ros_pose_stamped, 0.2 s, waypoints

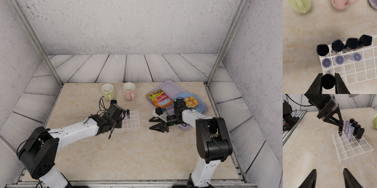R 313 -113 120, -1 93 -36, 100 -2 -7, 45. L 359 92 98, 63 -6 -77, -8 -100 1, 19. Camera -129 -57 884, 66 0 -75, 0 -100 0
right_pose: {position: {x: 0.3132, y: -0.1127, z: 0.1202}, orientation: {x: -0.602, y: -0.562, z: -0.385, w: 0.417}}
right_gripper: {position: 0.0453}
left_pose: {position: {x: 0.3585, y: 0.0924, z: 0.0982}, orientation: {x: 0.941, y: -0.037, z: 0.336, w: 0.018}}
left_gripper: {position: 0.0192}

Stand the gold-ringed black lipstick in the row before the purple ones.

right_pose: {position: {x: 0.3131, y: -0.1126, z: 0.1205}, orientation: {x: -0.602, y: -0.563, z: -0.380, w: 0.419}}
right_gripper: {position: 0.0459}
left_pose: {position: {x: 0.3588, y: 0.0905, z: 0.0881}, orientation: {x: 0.941, y: -0.047, z: 0.335, w: 0.015}}
left_gripper: {position: 0.0058}
